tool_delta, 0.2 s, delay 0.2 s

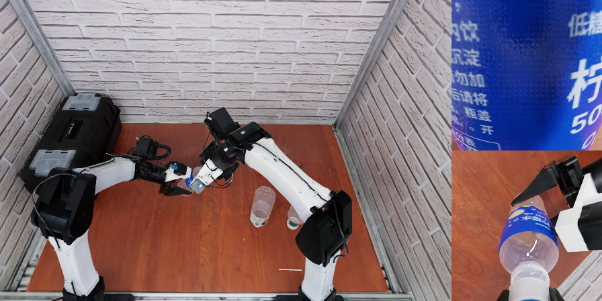R -41 658 446, -43 88 22, -74 -48 48, 29. L -113 790 476, 85 52 2, -9 19 -98, 60. Camera 891, 1 78 62, 100 -2 0

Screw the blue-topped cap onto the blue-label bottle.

R501498515501500584493 L505501501499502502493
